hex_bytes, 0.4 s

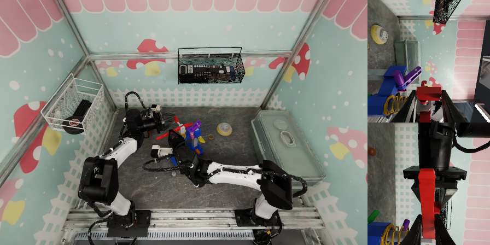R -54 596 417, -36 3 93, -4 -100 1, 17. L -52 588 497, 96 -2 29, -2 -100 -1, 33. Camera 883, 0 78 63, 100 0 0

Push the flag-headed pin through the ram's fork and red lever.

8018018007FE7EA7FFF5F7B080282F7FF7BF802C8F
